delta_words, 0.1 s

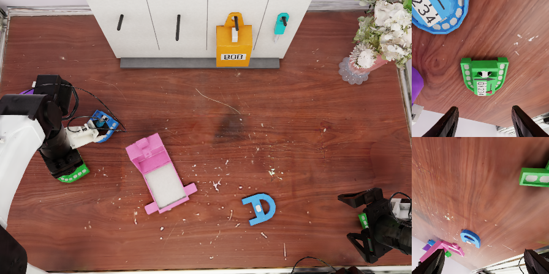R 327 769 8, -39 88 27, 26 38 -89, 89. L -329 778 141, -21 97 -14, 55 -1 -84, 61. Camera 859, 1 97 24, 100 -1 0

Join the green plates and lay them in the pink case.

R right 31 up 8 near 5 tipnear 9 cw 29 tipleft 4 open 1 L left 1 down 2 near 1 tipaway 0 open 1
